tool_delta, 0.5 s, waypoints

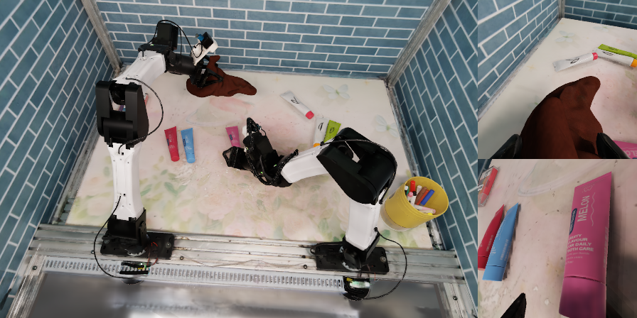R -6 797 488, -56 59 57, 80 57 20, 56. L -61 646 719, 87 44 24, 28 -3 -96, 63. Camera 830, 2 86 51, 100 -2 0

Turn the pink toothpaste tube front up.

R503515494449515450513 L499500500501501500469
